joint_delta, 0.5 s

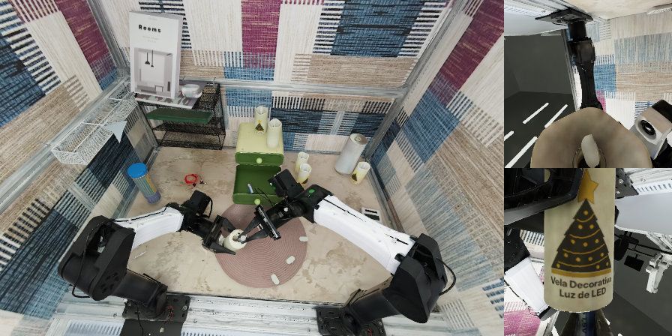R joints 42 88 72 -43 -66 100, 144 35 249, -48 81 -34, -73 -58 -35, 13. L joints -21 83 39 -29 85 -98, 161 65 164, -33 -94 -7, 93 -34 13, 52. Camera -99 6 817, 66 3 -75, 7 -100 1

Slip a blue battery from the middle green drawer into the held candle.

R501503490518507502487 L501500501500499501459
